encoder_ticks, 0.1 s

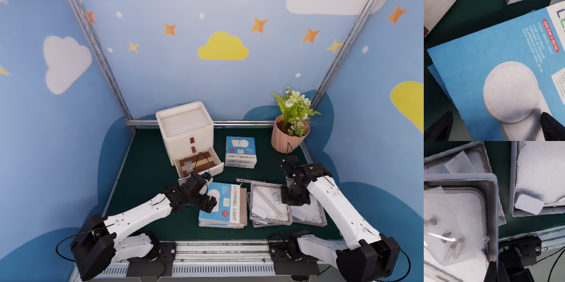R joints 14 67 63 -89 5 24, 153 -283 167, -2 -10 -100, -18 -98 10, 2. L joints -47 68 41 -28 6 -20, 194 72 111, 32 -48 -82, -54 -80 26, 92. Camera -127 59 897, 65 -1 -76, 0 -100 1
2204,2811,2767,1039,2105,2322,2,1516,2820,2515,1728,2117,1825,92

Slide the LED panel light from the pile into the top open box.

2263,2803,2744,1046,2100,2403,0,1519,2838,2497,1697,2106,1835,93
